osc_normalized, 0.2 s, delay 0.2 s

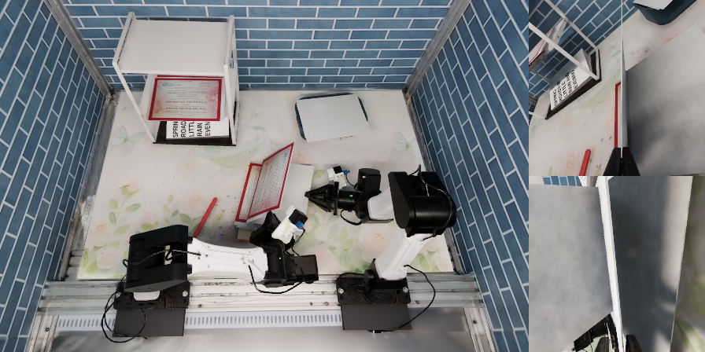R 279 -149 52, 25 94 -25, -12 -23 -97, 12. L 181 -21 142, 94 2 -34, -20 -79 -58, 2. Camera -123 17 963, 46 -3 -89, -2 -100 2

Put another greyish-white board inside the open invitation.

[-0.006, -0.003, -0.025, -0.072, 0.019, 0.005, 0.76, 0.000, 0.000, 0.000, 0.000, 0.000, 0.000, 1.00]
